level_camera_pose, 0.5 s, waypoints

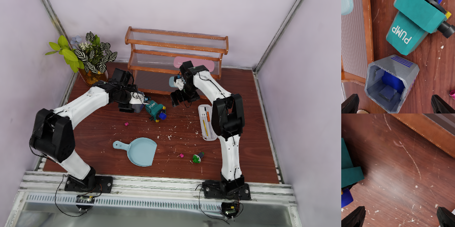R 76 805 542, -23 97 5, 89 19 41, 87. L -159 757 518, 27 87 41, -11 45 -88, 86. Camera 883, 2 86 51, 100 -2 0
R519701386477597505589519541087 L460689380527587541489545412086

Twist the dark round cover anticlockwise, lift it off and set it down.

R518701385475597504589521541088 L478694379492600505430499428085
